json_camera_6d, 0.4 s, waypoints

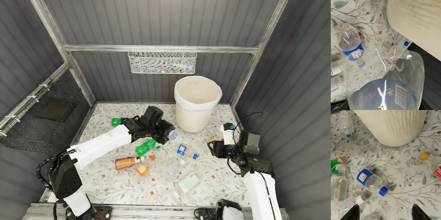R 240 169 655, -28 -3 96, 95 11 29, 55. L 29 120 709, 65 23 72, 40 -91 -7, 57. Camera 809, -1 -68 -74
{"right": {"position": [0.240, 0.169, 0.655], "rotation": [0.112, -0.994, 0.001, 0.952, 0.108, 0.285], "gripper": 0.055}, "left": {"position": [0.029, 0.120, 0.709], "rotation": [-0.639, -0.337, 0.691, 0.403, -0.912, -0.072], "gripper": 0.057}}

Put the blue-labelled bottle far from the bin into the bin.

{"right": {"position": [0.118, 0.157, 0.603], "rotation": [-0.220, -0.906, -0.362, 0.860, -0.355, 0.366], "gripper": 0.056}, "left": {"position": [0.029, 0.120, 0.709], "rotation": [-0.638, -0.338, 0.691, 0.404, -0.912, -0.073], "gripper": 0.016}}
